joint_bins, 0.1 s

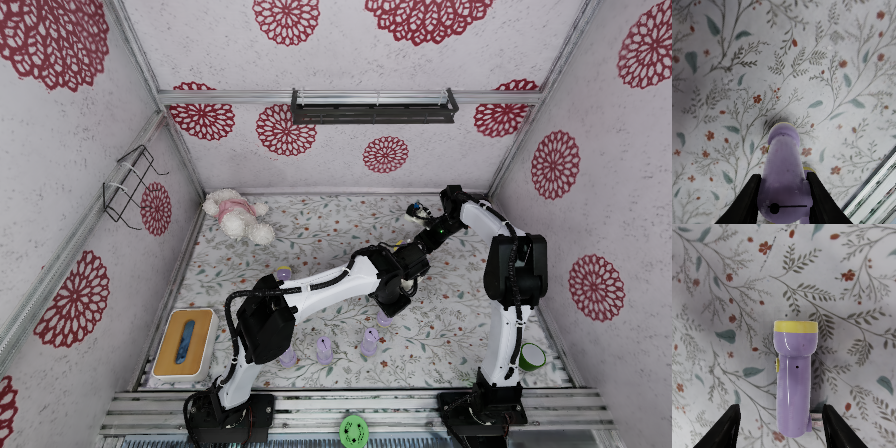R joints 2 124 100 -58 -25 -40, 444 -218 86, 12 43 -90, 71 -66 -22, 59. L joints -60 119 105 -62 0 -3, 227 -92 130, 14 -21 -97, -85 -53 0, 37. Camera -131 53 888, 64 -1 -77, -1 -100 0

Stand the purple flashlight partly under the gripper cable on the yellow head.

128 128 128 128 128 128 161 128 128 128 128 128 128 0
